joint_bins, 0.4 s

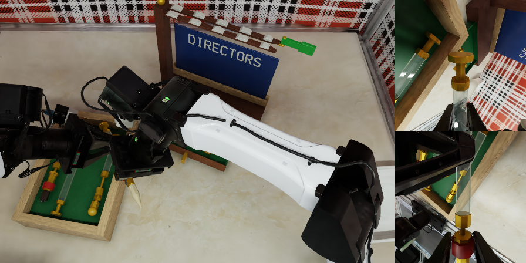R joints 55 118 108 -62 -22 39, 222 113 158, -14 45 -88, 27 -84 -47, 25. L joints -5 82 46 -26 47 -54, 299 158 133, 27 -75 -60, 48 -43 76, 14. Camera -6 0 755, 47 -4 -88, -2 -100 3

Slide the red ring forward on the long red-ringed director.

127 129 129 125 127 126 53 128 128 128 128 128 128 0
